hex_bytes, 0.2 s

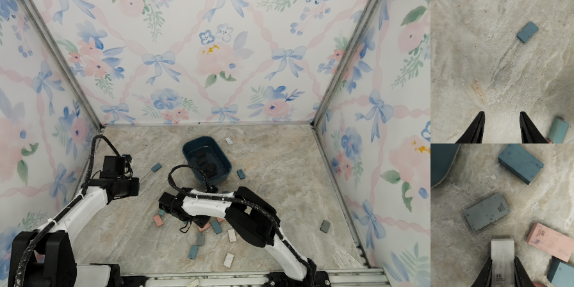R -42 893 366, 30 88 36, 76 0 -65, 23. L -326 805 437, -1 87 50, 100 1 1, 37. Camera 907, 0 78 63, 100 0 0

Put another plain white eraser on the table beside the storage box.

8A580A7077F58037EFD87800800800800800800979
